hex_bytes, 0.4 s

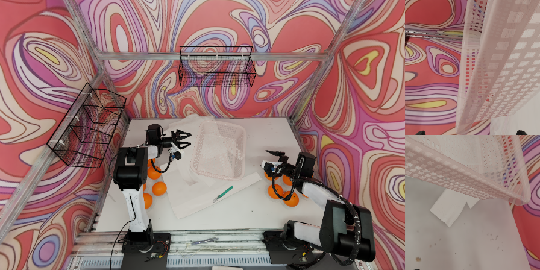R 313 748 457, -61 38 70, 25 -74 62, 75. L -77 739 575, 96 11 24, -8 99 -13, 62. Camera 881, 0 77 63, 100 0 0

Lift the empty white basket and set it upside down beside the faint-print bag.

7FF70DA87709B2C2EE2EF7DD7CA94F85C9549A6568
